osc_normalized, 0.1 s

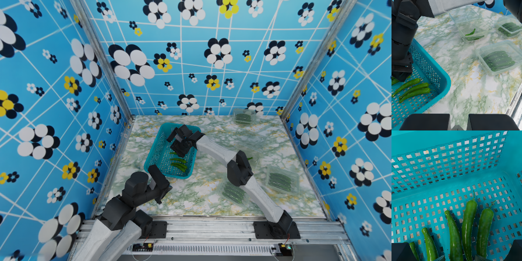R 402 158 29, 26 54 -80, 91 -43 0, 42. L 132 181 174, 55 -66 -52, -77 -64 -1, 0. Camera -123 60 875, 64 1 -77, 0 -100 -1

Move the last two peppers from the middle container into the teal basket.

[-0.001, 0.005, -0.001, 0.000, 0.000, 0.005, -0.12, 0.000, 0.000, 0.000, 0.000, 0.000, 0.000, 1.00]
